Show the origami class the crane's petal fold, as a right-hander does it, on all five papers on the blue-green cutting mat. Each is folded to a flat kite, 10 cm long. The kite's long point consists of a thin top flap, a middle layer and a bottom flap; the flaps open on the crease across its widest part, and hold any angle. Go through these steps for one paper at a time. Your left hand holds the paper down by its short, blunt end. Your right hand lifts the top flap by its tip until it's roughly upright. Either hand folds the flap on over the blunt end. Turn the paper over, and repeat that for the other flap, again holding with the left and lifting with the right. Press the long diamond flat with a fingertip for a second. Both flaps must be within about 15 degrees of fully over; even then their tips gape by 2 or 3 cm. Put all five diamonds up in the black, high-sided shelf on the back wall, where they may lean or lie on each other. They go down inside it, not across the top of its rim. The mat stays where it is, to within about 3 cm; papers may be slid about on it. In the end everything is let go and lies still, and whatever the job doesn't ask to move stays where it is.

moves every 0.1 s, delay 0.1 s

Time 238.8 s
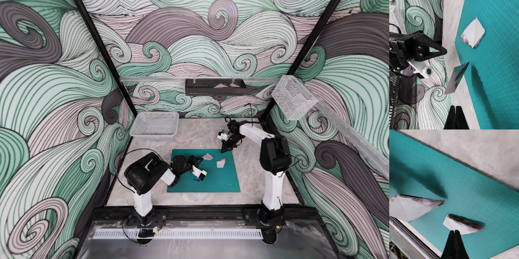C549 R551686355458589481582546534000 L512677343581527553481596481001

L501498499
L501498500
hold
hold
hold
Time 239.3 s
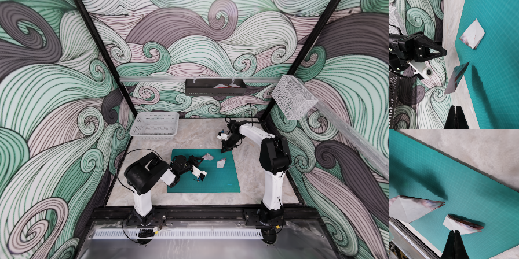C549 R551686355458589481582546534000 L512677343581526552481596481001

hold
hold
hold
R500502502 L500507500
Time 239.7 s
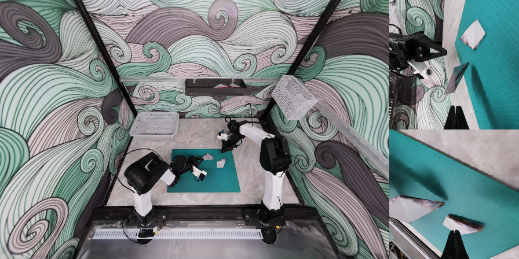C549 R551686355458589481582546534000 L512677343581526552482596480001

R501503503 L500515500
R502503504 L500523500
R502504505 L499528499
R502504505 L499517500
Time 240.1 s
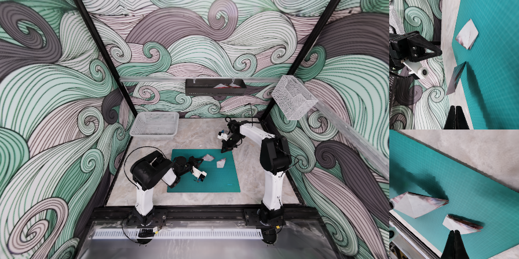C549 R552686355458589481582546534000 L512682343581527552482596479001

R500504504 L500507501
R500504504 L499503500
R499504503 L500503500
R499504503 L499505499
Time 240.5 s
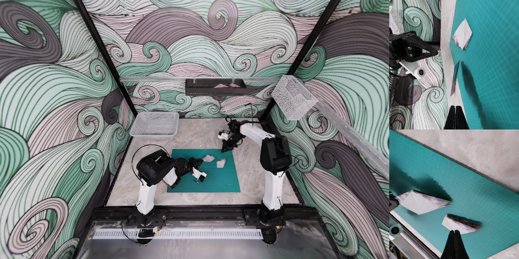C549 R552686355458589481582546534000 L512684343582525552483597481001

R500505502 L499506499
R500505501 L499498499
R500503500 L499490499
L499485500
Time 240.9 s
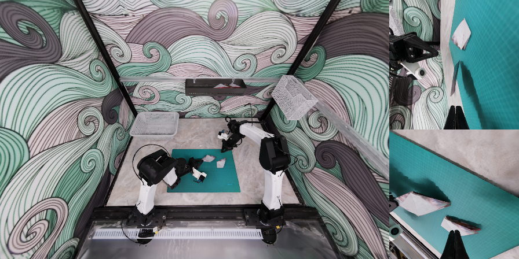C549 R552687356458589480582546534000 L512684343581525552482596481001

L499485500
L499488499
L498493498
L498492498
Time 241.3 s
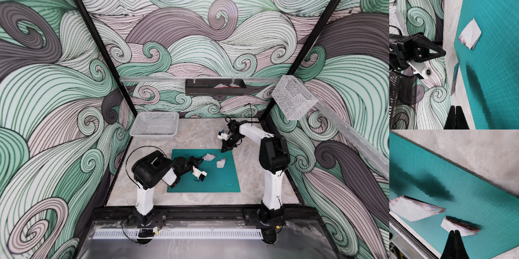C549 R552687356458589480582546534000 L512680343582524552483597481001

L499489499
L499489498
L499490498
L499493499
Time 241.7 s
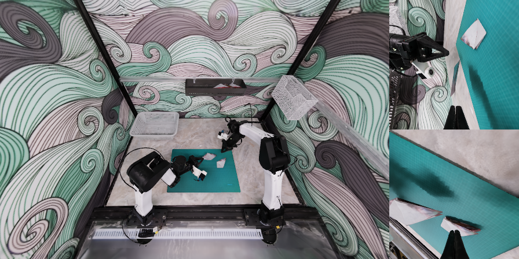C549 R552687356458589480582546534000 L512677343582525552483597481001

L499496499
L499498499
L499497500
L499496500
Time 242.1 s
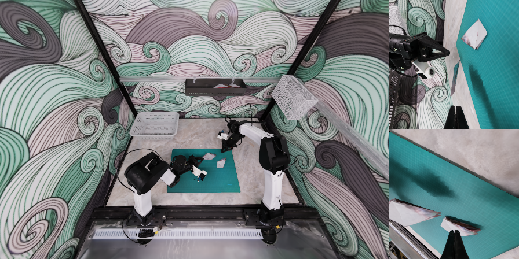C549 R552687356458589480582546534000 L512677343581526552482596480001

L499496500
L500496500
L500497500
hold
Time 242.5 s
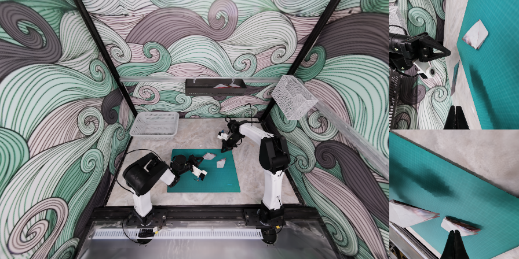C549 R552687356458589480582546534000 L512676343581526552482596480001

hold
hold
hold
hold
